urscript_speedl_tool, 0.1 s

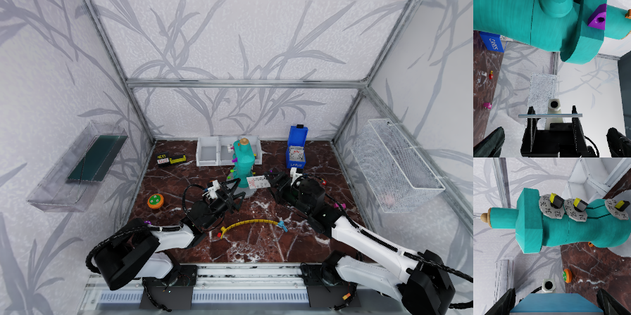R 127 638 405, -65 24 72, 25 96 -10, 72. L 20 657 383, 73 -10 68, -22 -97 9, 88. Camera 887, 1 77 63, 100 -1 0

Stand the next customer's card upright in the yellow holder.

speedl(in_tool([0.000, 0.000, 0.000, 0.00, 0.00, 0.00]), a=5) # right
rq_move(67) # right
speedl(in_tool([0.000, 0.000, 0.000, 0.00, 0.00, 0.00]), a=5) # left
rq_move(5) # left
